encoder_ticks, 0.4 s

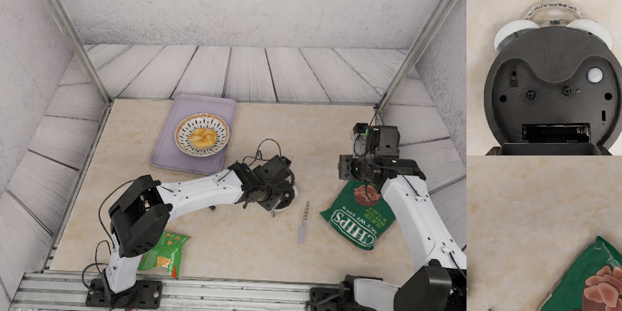R joints -2 75 60 -42 -1 -2, 335 -315 181, 56 -1 -83, 0 -100 1, 45. L joints -57 116 88 -37 -8 -15, 284 -89 92, 36 -29 -89, -65 -76 -1, 55. Camera -96 -1 867, 55 3 -83, 4 -100 0
2027,2896,2735,1568,2036,2022,45,1398,3365,3052,1631,1959,1879,55

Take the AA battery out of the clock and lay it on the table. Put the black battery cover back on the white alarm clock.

2026,2896,2735,1568,2036,2022,45,1387,3385,3066,1632,1944,1848,45
